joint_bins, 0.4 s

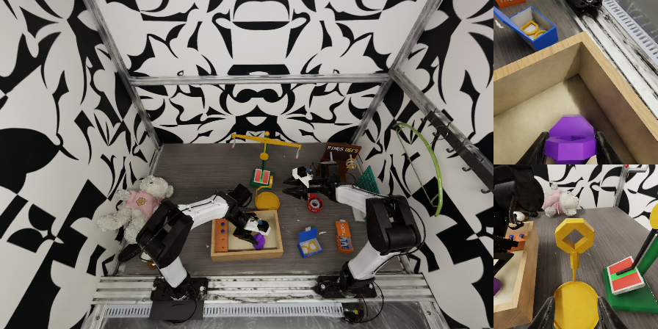R joints 7 98 52 3 -68 -42, 348 -106 162, 16 95 -27, 99 -17 2, 37. L joints -38 98 56 -36 45 74, 164 14 83, -36 -64 -68, -88 47 2, 40. Camera -123 63 903, 62 -1 -78, -1 -100 0

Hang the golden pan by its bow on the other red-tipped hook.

135 131 128 142 134 140 103 128 128 128 128 128 128 92
